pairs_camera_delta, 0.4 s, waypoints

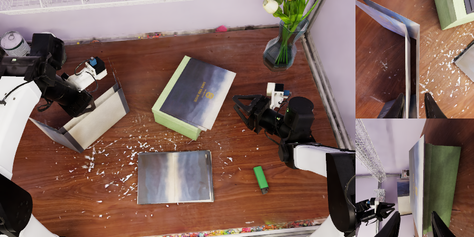R 173 -44 853, -74 -46 49, 22 52 83, 44. L -243 -40 793, 25 22 94, 71 62 -33, 30. Camera 874, -2 -43 -90

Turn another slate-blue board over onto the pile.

R: position x=+0 y=-2 z=+1 rotation rx=+0.6 ry=+0.2 rz=+0.7 grip=+1 | L: position x=+2 y=-3 z=-20 rotation rx=+2.1 ry=+0.8 rz=-0.4 grip=-1
